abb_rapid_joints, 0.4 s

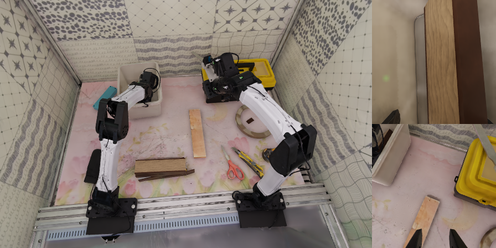R joints 27 96 96 -47 1 1, 412 -106 275, 61 29 -74, 42 -91 -1, 31. L joints -16 139 109 -37 -35 -6, 550 249 43, 47 45 -76, 8 -88 -47, 73. Camera -158 9 920, 52 -2 -85, -4 -100 0
T_ROB_R: MoveAbsJ [26.9,95.7,96.0,-47.4,0.9,0.6], vmax, fine, tool0;
T_ROB_R: g_MoveTo 30.7;
T_ROB_L: MoveAbsJ [-16.1,138.6,109.2,-36.8,-35.0,-5.6], vmax, fine, tool0;
T_ROB_L: g_MoveTo 73.5;

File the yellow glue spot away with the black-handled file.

T_ROB_R: MoveAbsJ [26.9,95.8,96.0,-47.4,0.9,0.6], vmax, fine, tool0;
T_ROB_R: g_MoveTo 31.2;
T_ROB_L: MoveAbsJ [-16.7,138.3,112.8,-40.0,-35.7,-6.0], vmax, fine, tool0;
T_ROB_L: g_MoveTo 74.3;
